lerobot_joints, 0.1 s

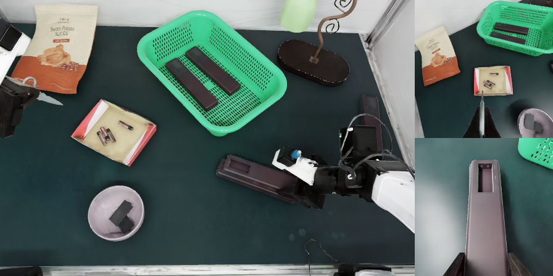R joints -2 76 32 -29 -36 -63, 237 -213 49, 25 58 -77, 92 -39 0, 47. L joints 3 65 78 -60 20 28, 295 267 304, 66 -29 -69, -49 -87 -10, 4. Camera -7 6 728, 47 -5 -88, -1 -100 5
{"right_j1.pos": -2.1, "right_j2.pos": 75.8, "right_j3.pos": 31.9, "right_j4.pos": -28.8, "right_j5.pos": -36.4, "right_j6.pos": -62.8, "right_grip.pos": 52, "left_j1.pos": 2.9, "left_j2.pos": 64.8, "left_j3.pos": 77.7, "left_j4.pos": -59.8, "left_j5.pos": 19.8, "left_j6.pos": 27.8, "left_grip.pos": 4}

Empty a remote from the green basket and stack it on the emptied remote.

{"right_j1.pos": -3.0, "right_j2.pos": 77.0, "right_j3.pos": 30.9, "right_j4.pos": -26.3, "right_j5.pos": -41.3, "right_j6.pos": -64.1, "right_grip.pos": 0, "left_j1.pos": 2.9, "left_j2.pos": 64.8, "left_j3.pos": 77.7, "left_j4.pos": -59.8, "left_j5.pos": 19.8, "left_j6.pos": 27.8, "left_grip.pos": 0}
